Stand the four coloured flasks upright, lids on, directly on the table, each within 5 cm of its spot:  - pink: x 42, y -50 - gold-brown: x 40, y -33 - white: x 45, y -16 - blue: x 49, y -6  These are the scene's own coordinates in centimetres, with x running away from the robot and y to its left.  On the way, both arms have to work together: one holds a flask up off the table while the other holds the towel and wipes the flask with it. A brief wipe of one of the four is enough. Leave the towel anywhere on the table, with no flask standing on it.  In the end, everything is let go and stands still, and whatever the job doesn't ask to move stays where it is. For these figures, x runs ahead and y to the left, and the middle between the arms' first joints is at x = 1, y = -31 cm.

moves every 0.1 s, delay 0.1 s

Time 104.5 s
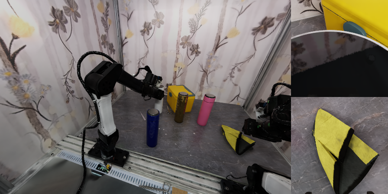C528 R621597342529575559590499457050 L527595430553552567578501438063

L500512498
L500509498
L500505498
L500504498
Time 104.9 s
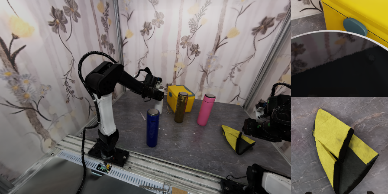C528 R621597342529575559590499457050 L527597430553552567578500438063

L499505498
L500505497
L499505498
L499504498
L498504499
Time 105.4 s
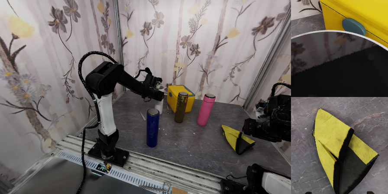C528 R621597342529575559590499457050 L527597430553552567578501438063

L498504499
L498504499
L498504499
L498504499
L498504499
L498504499
L498504499
L498504499
L498504499499500501531
L498504499499500501531
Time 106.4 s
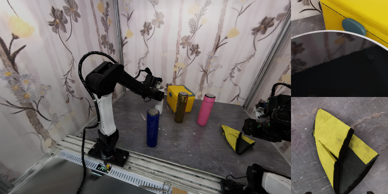C528 R621597342529575559590499457050 L527597430553551567578501438064

L499503499499500501527
hold
hold
hold
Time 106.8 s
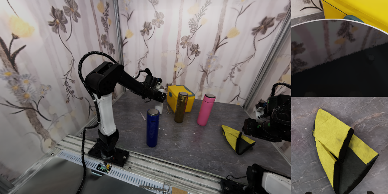C528 R621597342529575559590499457050 L527598430552552568579501438093

hold
L496492494499501501500
L491483488498501502500
L483467478496501503500
L478449471497501503500
L474438467496500503506
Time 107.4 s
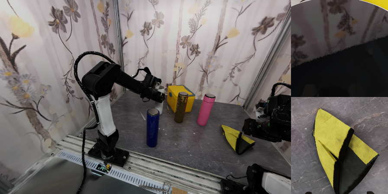C528 R621597342529575559590499457050 L523596426550557565579501438093

L472438465495500504506
L470448460492501506505
L468458456490501507500
L468465449490503507500
